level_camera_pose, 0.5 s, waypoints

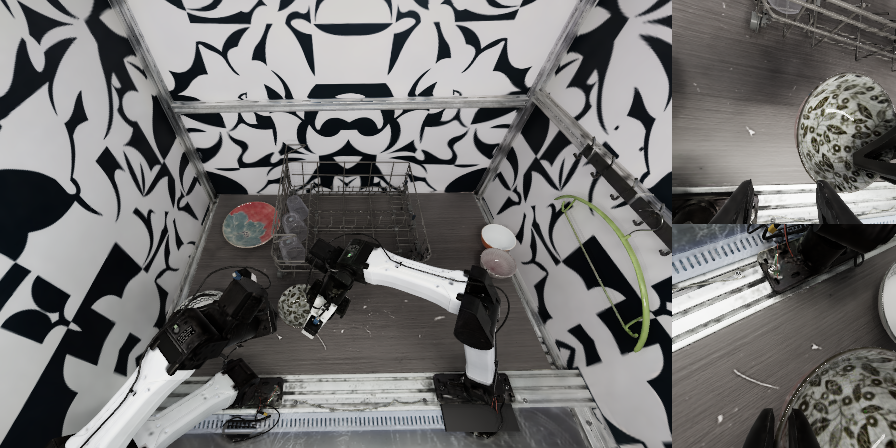R -54 722 268, -44 83 -33, -85 -26 47, 8. L -170 672 253, 20 86 47, 95 -30 13, 40. Camera 888, 0 78 63, 100 0 0
R486681317456583467415474547008 L458668313520586547595470513040

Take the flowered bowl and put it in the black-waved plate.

R486681317456583467415474546000 L460665316517583553596473511040
